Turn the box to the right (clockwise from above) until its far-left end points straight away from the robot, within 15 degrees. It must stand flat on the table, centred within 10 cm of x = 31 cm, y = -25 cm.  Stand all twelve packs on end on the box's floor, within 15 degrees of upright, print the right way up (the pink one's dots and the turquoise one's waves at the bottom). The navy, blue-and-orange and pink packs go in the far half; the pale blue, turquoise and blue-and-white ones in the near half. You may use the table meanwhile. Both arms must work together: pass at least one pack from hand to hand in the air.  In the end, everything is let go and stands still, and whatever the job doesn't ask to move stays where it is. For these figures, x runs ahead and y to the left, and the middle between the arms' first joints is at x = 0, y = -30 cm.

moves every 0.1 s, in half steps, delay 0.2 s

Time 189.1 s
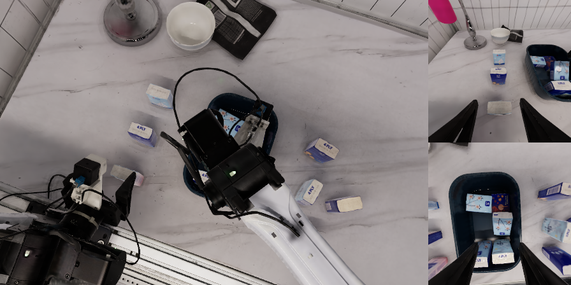C577 R518658280515593533590500457064 L456656273529550581594500466069

R511524500500504492500
R513522499499502490500
R513522499498502491500
R513522499498502491500
R511520498499502493500
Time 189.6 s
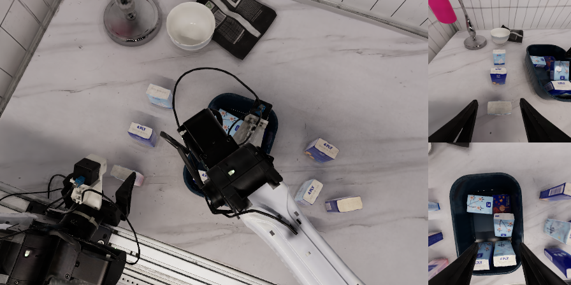C577 R518659281516593534590500457064 L456656273529550581594500466069

R507512499
R503504500
hold
hold
hold
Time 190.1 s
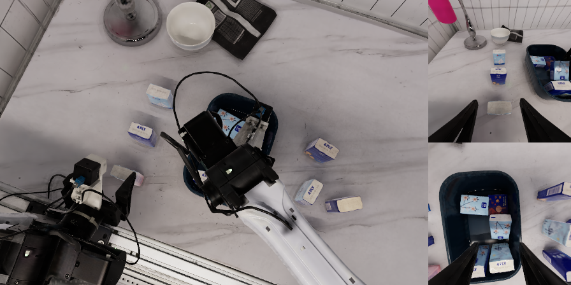C577 R520661280519592533590497456064 L456656273529550581594500466069

hold
R499502499503500497500
R497504497506500495500
R497504497509500492500
R494502497512498492500
R493500498513498493500
R494498500514498492500
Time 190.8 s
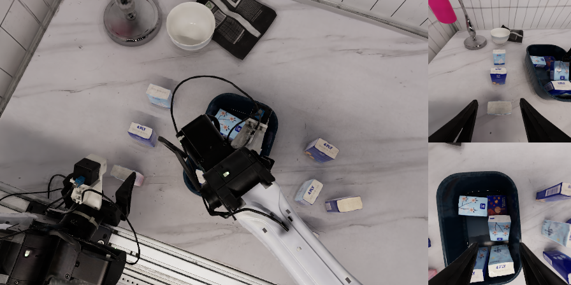C577 R520663280522591535590495456064 L456656273529550581594500466069

R496494501516500494500
R494490503519500494500
R496488504514500498500
R497484506511500500500
R501490510510500502500
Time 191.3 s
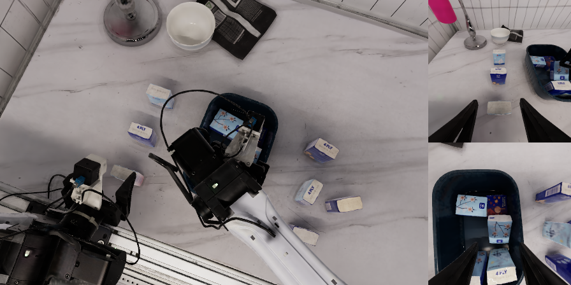C577 R519666279527587541590492456064 L456656273529550581594499466069

R507498513507500502500
R507498510
R504498513
R507502513
R509506513
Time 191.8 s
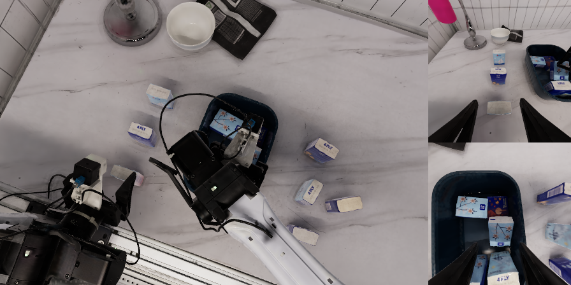C577 R519667280527586543589494456064 L456656273529550581594499466069

R508504512
R505504512
R505506512
R508512512
R508514509
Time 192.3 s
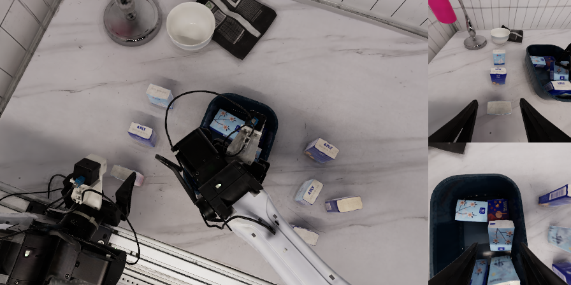C577 R520668282526586544589496455064 L456656273529550581594499466069

R505510506
R501504504
R501500504
hold
hold
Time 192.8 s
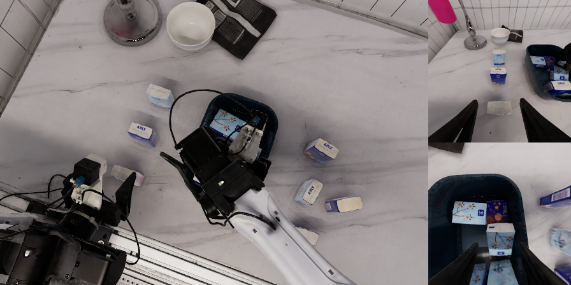C577 R521669283527585544589495455064 L456656273529550581594499466069

R504514507
R508524512
R507524510
R504522510
R500516511
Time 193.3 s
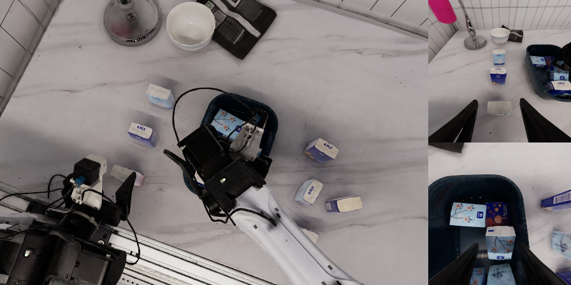C577 R523672284528585544590494456064 L456656273529550581594499466069

R498512510
R500514508
R497514508
R495514507
R495516507
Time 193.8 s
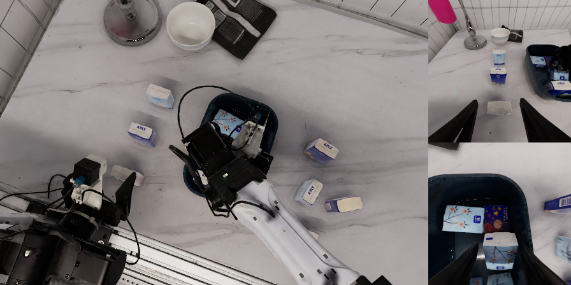C577 R523675286527585545590494456064 L456656273529550581594499466069

R497514508
R497514508
R497508506
R494504503
R496502501
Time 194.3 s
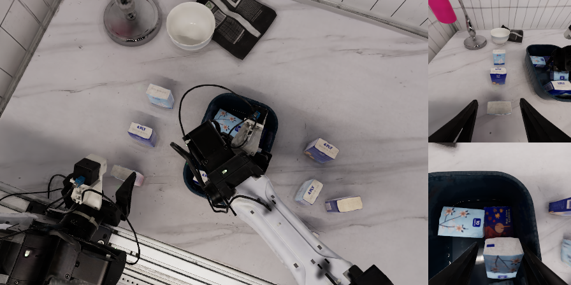C577 R523677288528585544590494456064 L456656273529550581594499466069

R496502501
R494502500
R494502500
R496502498
R496500498
R497500500
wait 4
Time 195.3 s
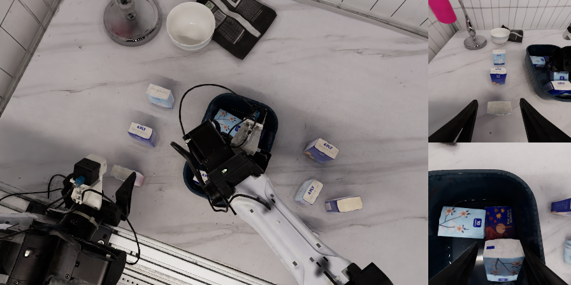C577 R523678288527586544590494456064 L456656273529550581594499466069

R499498501500500500470
R500498500500500500470
R499498501500500500484
R500498500500500500492
R500498500500500500492
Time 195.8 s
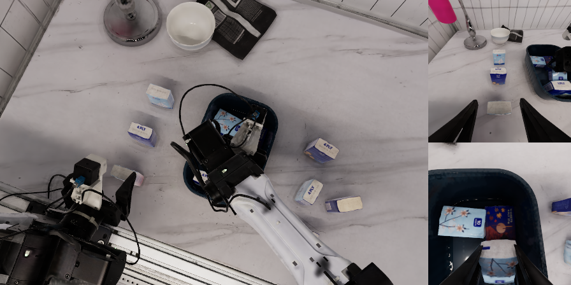C577 R523678288526586544590495457043 L456656273529550581594499466069

R500498500500500500492
R500468500
R500438500
R500422503
R500408500 L530494500508506500500
R506402495 L559490500518510502500
R506398492 L582486500525514501500
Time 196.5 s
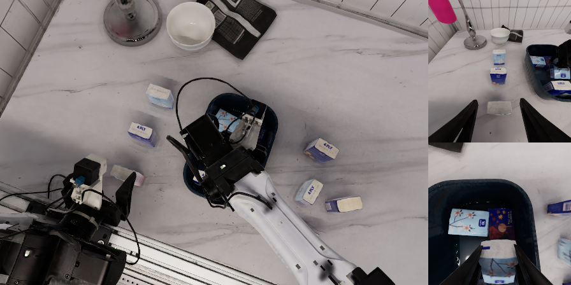C577 R522671289527586544590494456043 L457656273529550581594500466069

R507412490 L595478502530516500500
R509428489 L600472503531518496500
R509442486 L600470503531518496500
R509452489495500507490 L600470503533518494500
R507456496494502517490 L598472502533518497500
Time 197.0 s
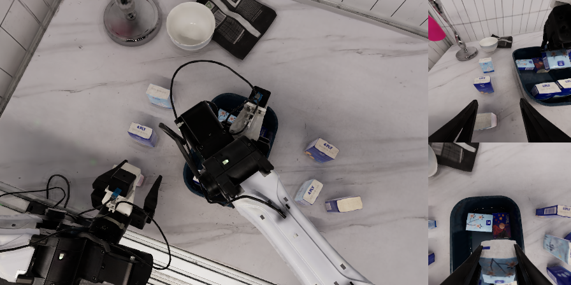C577 R522659289527586544590494456043 L473655272536539584590510457069

R507458499491502522490 L596474501533516497500
R503462500489502529490 L599468501531516496500
R499470499486500532490 L599466501533516494500
R494476497485500533490 L595462502530516491500
R492478494489498526490 L565464503523512490500
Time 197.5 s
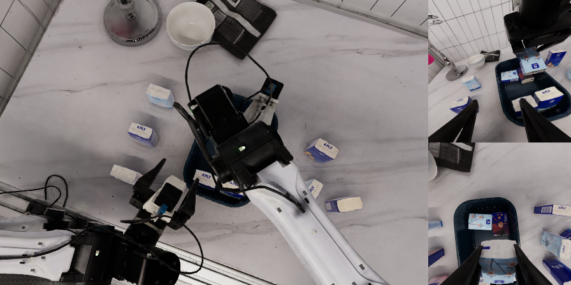C577 R523655291518591537588502453042 L492654272545525586583523449069

R489482494489496524490 L558460501519512488505
R489486494489496521490 L554462499516512488505
R489486497489496521490 L555474498516514491500
R494490500492498518490 L554474496513514491500
R494496497492498515490 L550466498510514488500
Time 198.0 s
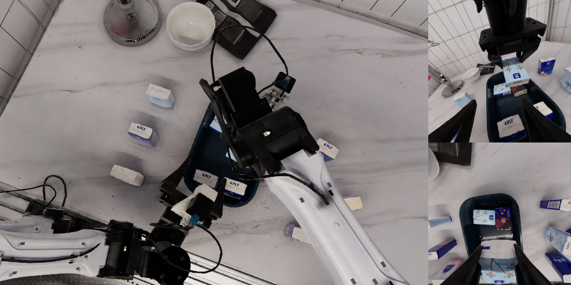C577 R523653291504595530587511451042 L503652273550514586580532448073

R493500495492496512490 L544464498508512485500
R492498497494496511490 L537470496508510488500
R493496498494496508490 L528478495505510490500
R493494504489498521490 L520482498502508490500
R493494507482500533490 L514482498502508490500
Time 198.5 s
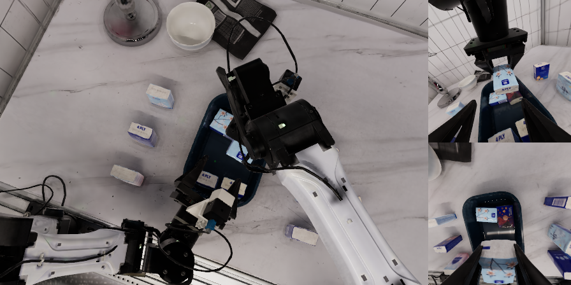C577 R524653291497596526585516450042 L509650272553509584578534447073

R497494508477502543490 L511486498500506492500
R494496505473500547490 L511488498499506493500
R485496495479496536490 L510490499499506493500
R478496488486494524490 L507492499499504493500
R479494484492494512490 L504494499500504494500
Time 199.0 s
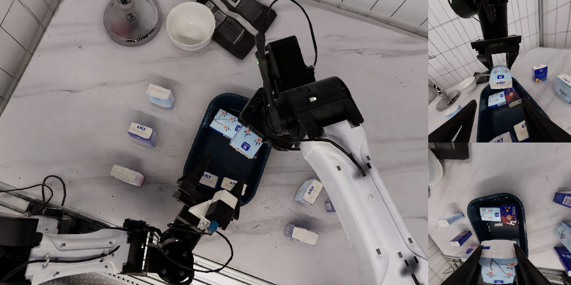C577 R526652295479596516578527443042 L510648272555507583577533446073

R479492486497492508490 L501498499
R483494491497494506490
R486494494498494504490 L497504500
R487494495 L497506500
R492498497 L496506501
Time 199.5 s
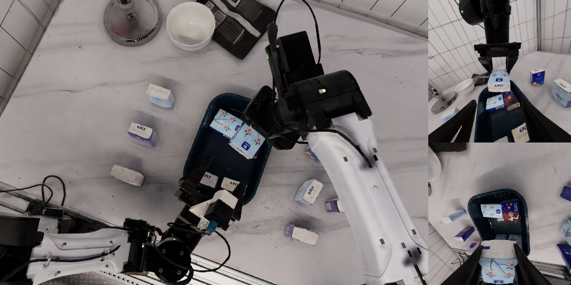C577 R525652294473596513577529444042 L511647272556505583578530445073

L496506501
L496504501
L497504500
hold
hold
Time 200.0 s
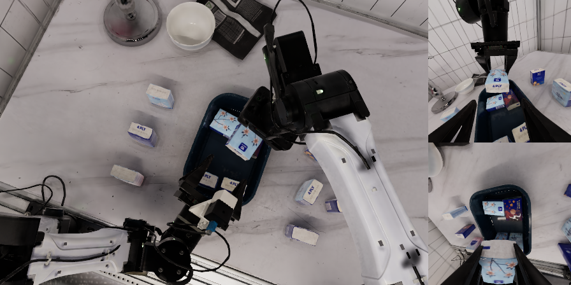C577 R523652293472595512578530445042 L511647272556505583578531445073

hold
L503500506497498503500
L507500513494498503500
L509496519493498501500
L515486519492498497500
L518478516490500493500
L516476515490500493500
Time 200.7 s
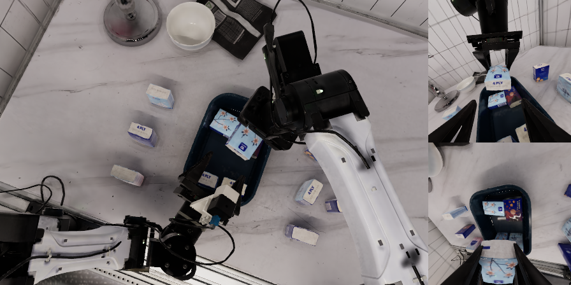C577 R523652293472595512578530445042 L511650275555510583577534446073

L512478510492500494500
L511480503493500493500
L514482506496500493500
L518482513498500491500
L522480521498500491500
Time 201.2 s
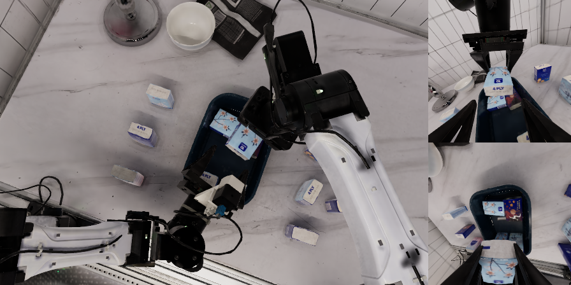C577 R523652293472595512578530445042 L512650277554513583577533445073

L525484524498500491500
L527488521499502493500
L528490518499502493500
L525486512499502493500
L524482511500502492500
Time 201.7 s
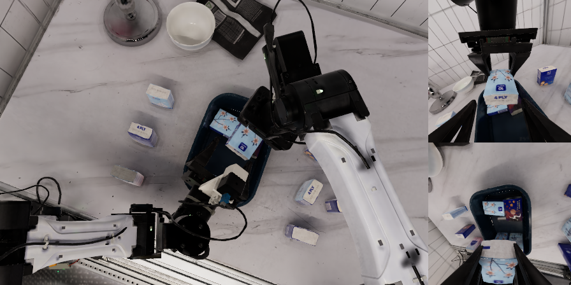C577 R523652293472595512578530445042 L514650282553514584577532445073

L522480512500502492500
L522484515500502492500
L519482509500502492500
L517480504500502492500
L514480501500502492500
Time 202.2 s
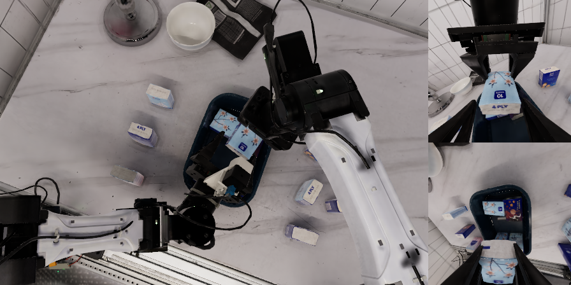C577 R523652293472595512578530445042 L516651284554514583577532445073

L511480498500500492461
L510478496500500492461
L510478496500500492479
L509478498500500492493
L509478498500498492493
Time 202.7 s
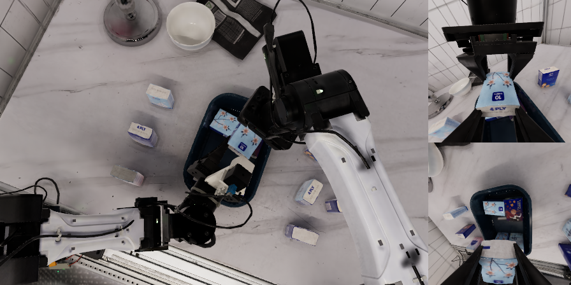C577 R523652293472595512578530445042 L517651284554514583577532444042

L509478498500500492493
L507480499500498492490
L507480502500498492490
L506480500500498492504
L506482500500500492500
L506482500500500492500
R500502497500500500504 L506484500500500492490
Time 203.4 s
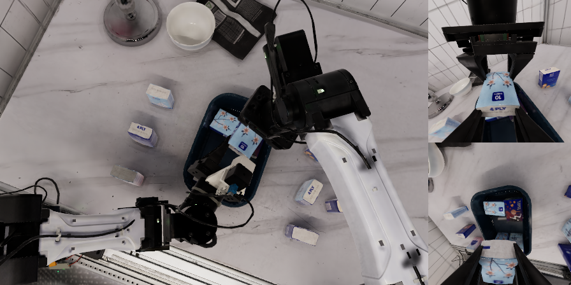C577 R523651294472595513578530445042 L517650284554514583577532445042

R500504497499500501490 L506484500500500492490
R500504497499500501493 L504484499500500492504
R502504496497500500523 L504484499500500492500
R502504496499500499523 L503484500500500492490
R502504496499500499515 L503490500
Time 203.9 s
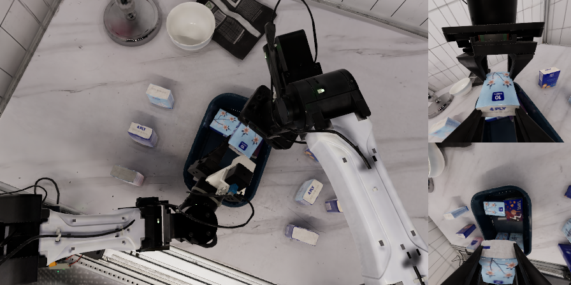C577 R523651294472595513578530445049 L517650284554514583577531445042

L490520498500500508504
L485536498499500517500
L485536498498500518490
R509468498 L487534498499500517490
R516440494 L493524498498500513504
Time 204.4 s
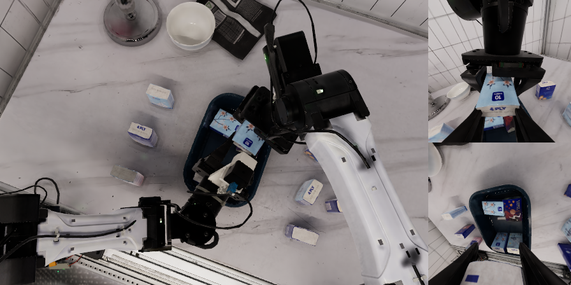C577 R523652293472595512578530445064 L519645285554509583580525445042

R523414492 L496512498498500507500
R522418491 L499506499500500503490
R526438487
R549472474493498498500 L494498497489498502504
R571492467493498498500 L490498495477494508500
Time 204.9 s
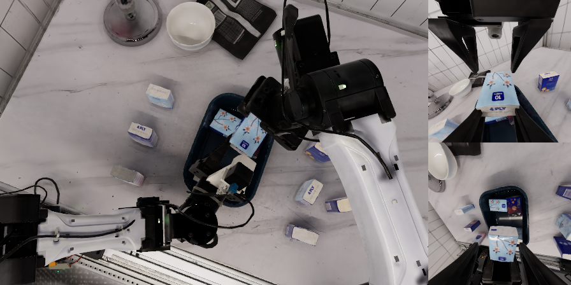C577 R525638293472595515577532446064 L518648284554513583578530445042

R571498470 L490496495474492507490
R575484469 L493496495467490509490
R572470469510494502500 L486514494461488517504
R551470475511492503500 L485522495468490519500
R540472482511492503500 L482522492465490518490
